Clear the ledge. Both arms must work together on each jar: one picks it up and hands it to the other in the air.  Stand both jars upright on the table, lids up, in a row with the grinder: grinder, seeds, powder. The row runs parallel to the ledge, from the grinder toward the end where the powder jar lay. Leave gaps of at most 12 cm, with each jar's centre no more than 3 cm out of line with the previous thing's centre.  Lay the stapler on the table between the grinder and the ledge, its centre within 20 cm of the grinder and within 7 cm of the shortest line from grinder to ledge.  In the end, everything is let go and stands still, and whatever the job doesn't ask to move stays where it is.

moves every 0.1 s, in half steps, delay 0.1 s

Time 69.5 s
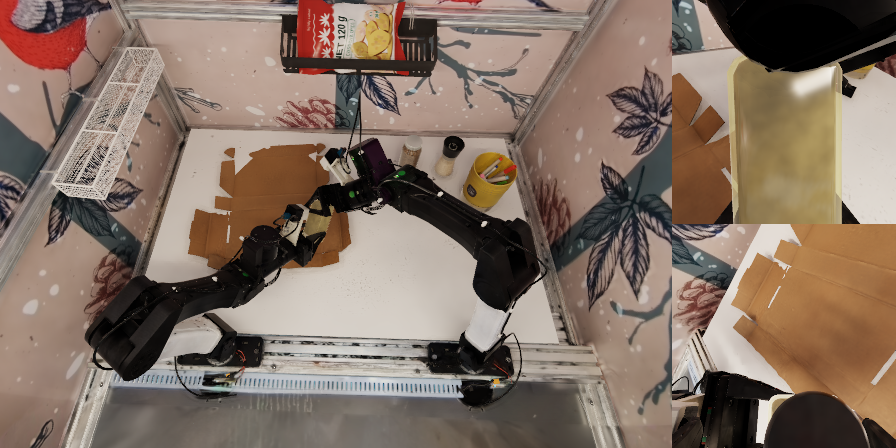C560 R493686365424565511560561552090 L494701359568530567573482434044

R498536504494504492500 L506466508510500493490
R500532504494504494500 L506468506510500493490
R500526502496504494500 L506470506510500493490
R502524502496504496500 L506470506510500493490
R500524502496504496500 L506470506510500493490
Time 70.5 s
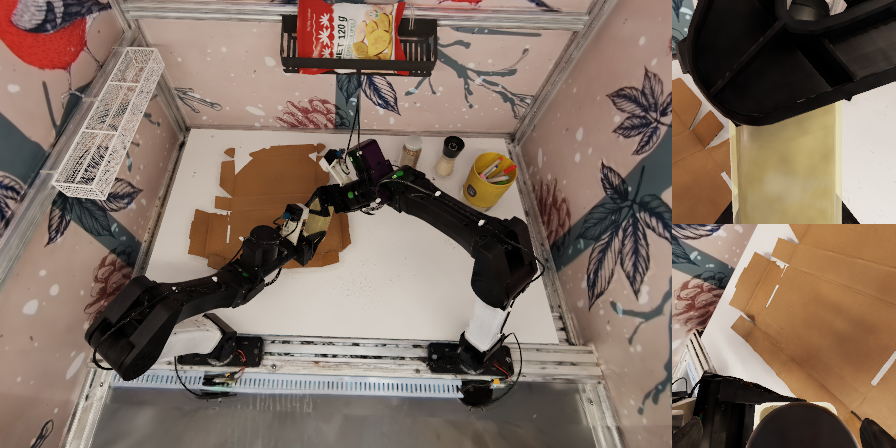C560 R493687366425565511560561551090 L494700359568528567573482434044

R502526502496504494500 L504476506508500496490
R502524502496504494500 L504476506508500496490
R504524502496504494500 L504476506508500496490
R502524500496502494500 L504476506506500496490
R502524500496502496460 L504476506506500496490
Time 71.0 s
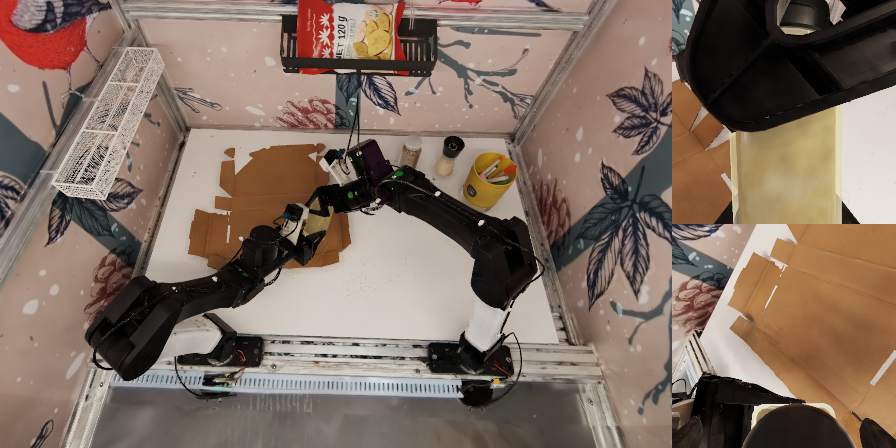C560 R493688366425565512561561550090 L494700359568528567573482434044

R502524500496502496460 L504478506506500496490
R502524500496502496460 L504478506506500496490
R500520496496500496460 L504478504506500496490
R496516492494498498460 L504480504506500496490
R496516492494498498460 L504480504506500496490
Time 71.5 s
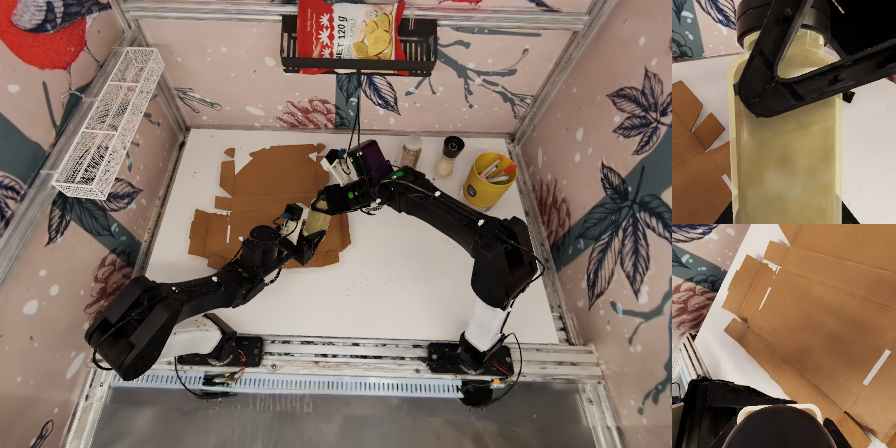C560 R494688367426566514563560550045 L494699359568527568573482434044

R496516492494498498460 L504480504506502496490
R496516492494498498490 L504480504506500496490
R496516492494498498490 L504480504506502496490
R496516492494498498490 L504480504506500496490
R498514492 L504478504506502496490
R498514492 L504478504506502496490
R498512492 L506478504506502496490
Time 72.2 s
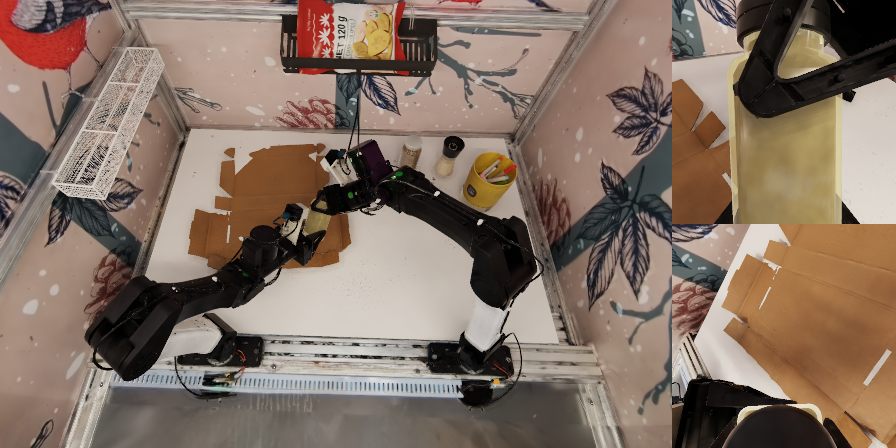C560 R494689367426566513563560550045 L494700359568528568573482434044

R498512492 L506476504506502496490
R498512492 L506476504506502496490
R498512492 L506476504506502496490
R498512492 L506476504506502494490
R500512492 L506476504508502494490
R500510492 L506474504508502494490
R500508492 L506474504508502494490
R500508492 L506474504508502494490
R500508492 L506474504508502494540
R500508492 L506474504508502494540
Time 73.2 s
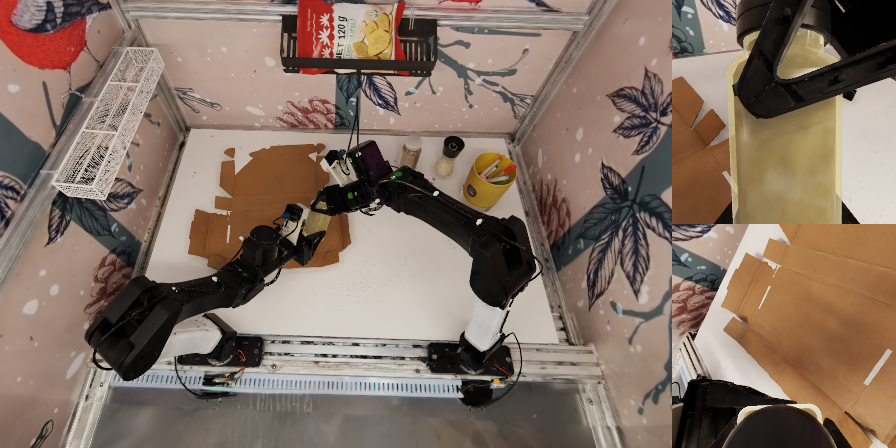C560 R493689367426567513563560549045 L494700359568529568573482434046

R500508492 L506476504508502496540
R502488502 L502506498498502502509
R503468512506502508490 L498534494488500509505
R501464514509502510490 L496544492485500511500
R501464514509502510490 L496546492485500511500
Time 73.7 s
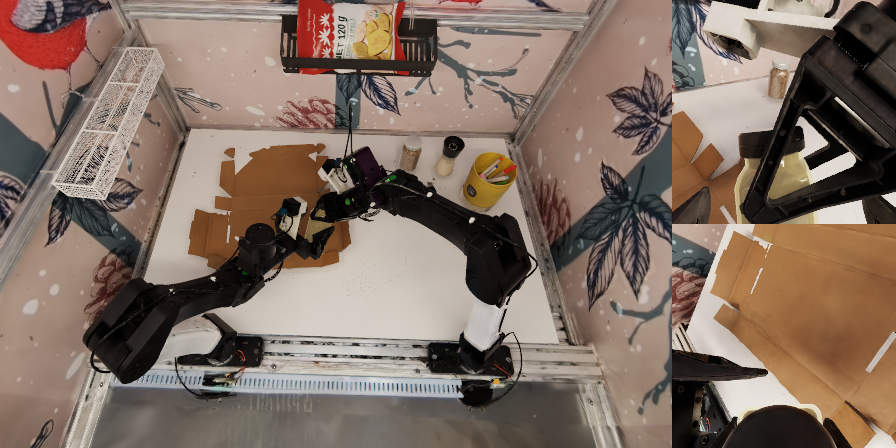C560 R493695364429570508565560547045 L495691360570516570571484432089

R501464514509502510490 L496546494485500511500
R499458514511502511490 L496546492485500511500
R497452516513502511490 L496546492485500511500
R495446516513500513490 L483542483485500511500
R493440518515500515490 L472538472485500511500
R493436518515500517490 L457536456483500511500
R491434519517500517490 L447552447479500515500
R506432534521504513490 L443568449473500520500
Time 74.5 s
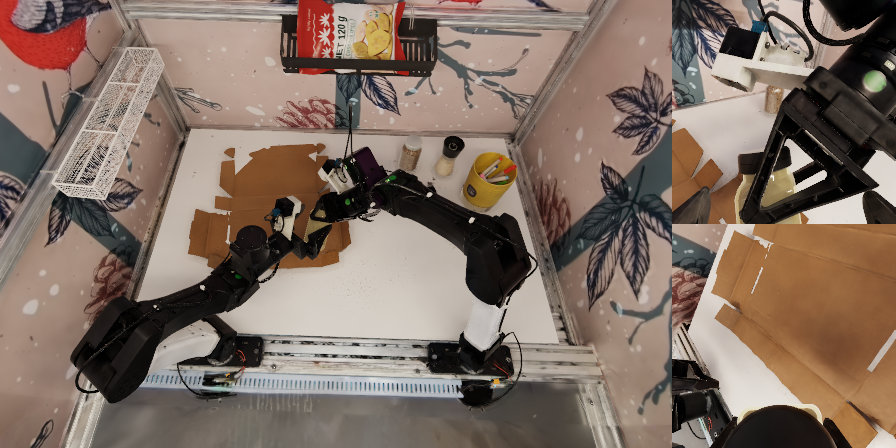C560 R493695364429570507565561546045 L493683357571508570570485430090

R521430551525508509490 L447580455467500524500
R538428570530514502490 L456592458463500526500
R555426587534518498490 L462600460461500526500
R568430598536520492490 L466600466461500526500
R574438600535520488490 L470600472461500526500
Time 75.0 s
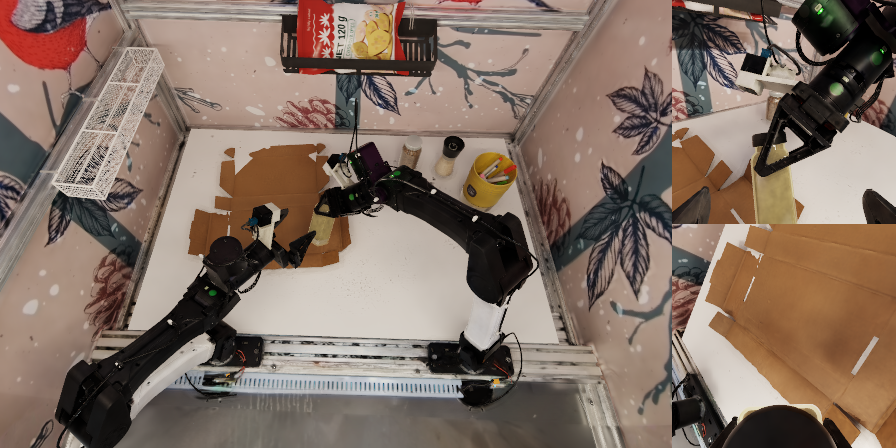C560 R497694369431571513568558546045 L484676349571505570570486430090

R574450596533518484490 L477600477461500524500
R571464592529516482490 L481592479465500522500
R571478592527516480490 L485588487467500520500
R571486592525516481490 L490580493471498518500
R571488594525514483490 L492578496471498518500
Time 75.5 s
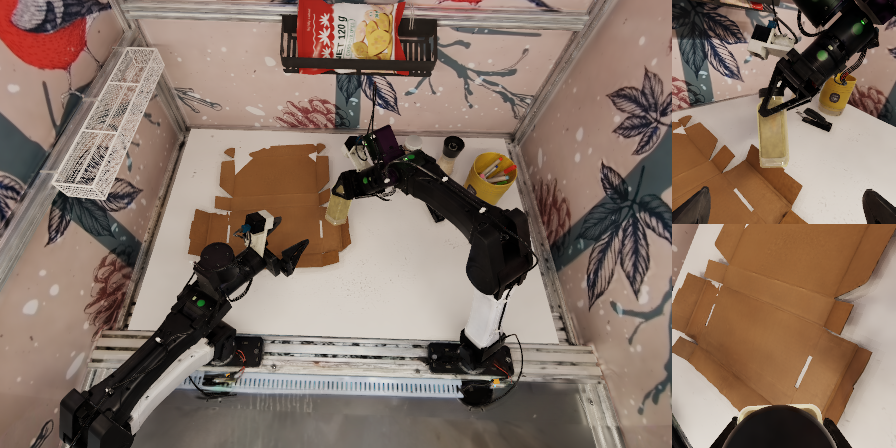C560 R508693382440576525577546543045 L481678345571509569570486430090

R569486594525514483490 L494574496473498516500
R566484598525512485490 L494572498473498516500
R562484599525512485490 L494568498475498515500
R560482601527512484490 L494568498475498513500
R558482601527512484490 L494566498475498513500
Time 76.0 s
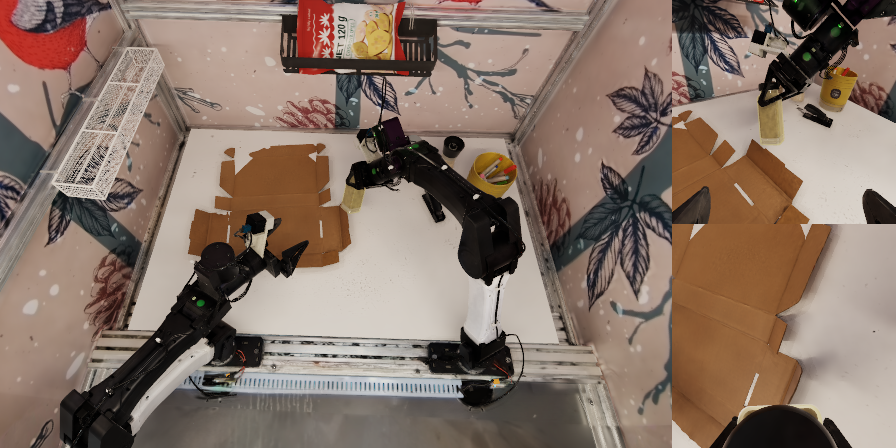C560 R518700395451581531584536539045 L481679345571511569570486430090

R556476605531510484490 L494566498475498513500
R556470609533510484490 L494566498475498513500
R557462613537512486490 L494566498475498513500
R555456615541512486490 L494566498475498513500
R553446619545512485490 L494562498477498513500
